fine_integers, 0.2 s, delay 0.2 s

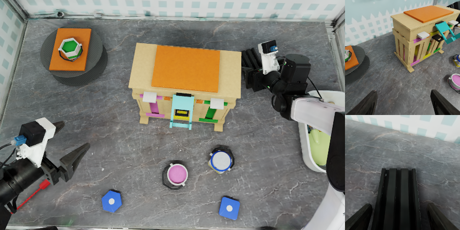R 548 -255 24, 79 28 -55, 35 -94 2, 79. L 245 233 207, 73 -55 -41, -60 -80 -1, 74. Camera 122 1 729, 33 2 -94, 3 -100 -1
54838,-25492,2355,-25931,-4790,-14097,7910,24483,23349,20725,22597,-7662,14734,7350

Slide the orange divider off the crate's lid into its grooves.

54343,-25369,1840,-26043,-4788,-13663,8036,24478,23345,20719,22595,-7668,14733,7392
